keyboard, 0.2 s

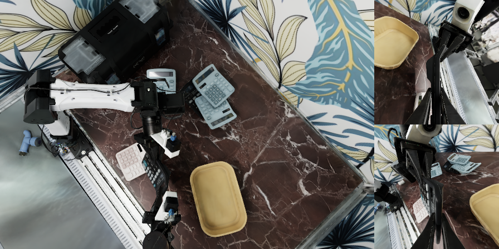R -73 746 -39, -2 44 90, 95 29 -12, 12. L -93 732 57, 7 49 -87, -75 -55 -37, 17. Camera 923, 0 97 22, 100 0 0

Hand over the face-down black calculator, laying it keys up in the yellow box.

R> x12 L> z18
